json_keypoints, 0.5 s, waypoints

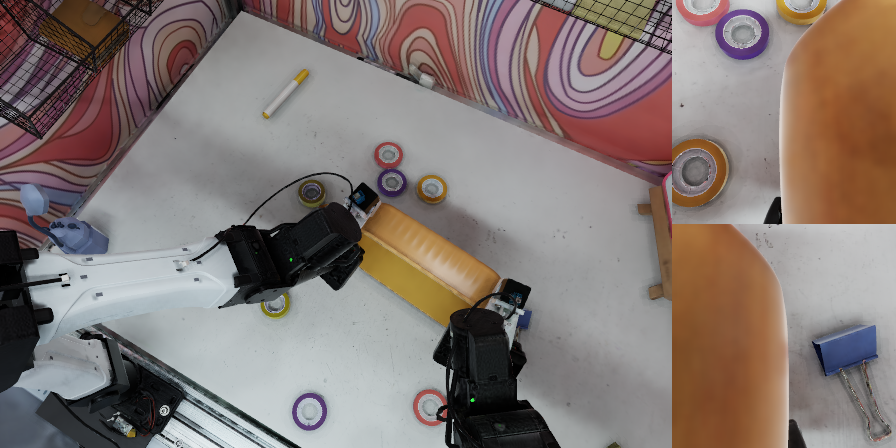R 325 -145 73, 64 3 -77, 3 -100 -1, 3. L 354 85 74, 61 -20 -77, -28 -96 3, 3. Camera 142 -12 742, 32 18 -93, 47 -88 -1
{"right": {"points": [247.7, -147.8, 164.9, 324.4, -133.0, 73.0, 325.2, -156.2, 72.9]}, "left": {"points": [281.1, 109.1, 166.2, 351.0, 73.9, 74.5, 357.6, 95.9, 73.9]}}

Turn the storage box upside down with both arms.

{"right": {"points": [229.6, -136.9, 144.6, 341.7, -126.3, 101.8, 341.9, -146.3, 102.0]}, "left": {"points": [258.3, 111.6, 148.8, 365.1, 74.6, 107.3, 370.1, 94.0, 107.6]}}
